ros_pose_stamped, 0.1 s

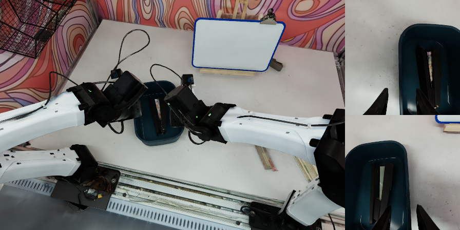R 249 56 105, 61 35 -71, 35 -92 -16, 38. L 217 216 106, 55 6 -83, 34 -93 16, 39. Camera -126 -4 716, 49 12 -86, 22 -98 0
right_pose: {position: {x: 0.2486, y: 0.0562, z: 0.1048}, orientation: {x: -0.915, y: -0.138, z: -0.352, w: 0.138}}
right_gripper: {position: 0.0381}
left_pose: {position: {x: 0.2172, y: 0.2160, z: 0.1060}, orientation: {x: 0.938, y: 0.191, z: 0.288, w: 0.028}}
left_gripper: {position: 0.0393}

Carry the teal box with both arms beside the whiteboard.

right_pose: {position: {x: 0.2485, y: 0.0562, z: 0.1048}, orientation: {x: -0.915, y: -0.138, z: -0.352, w: 0.138}}
left_pose: {position: {x: 0.2164, y: 0.2189, z: 0.1060}, orientation: {x: 0.938, y: 0.192, z: 0.288, w: 0.019}}
left_gripper: {position: 0.0382}
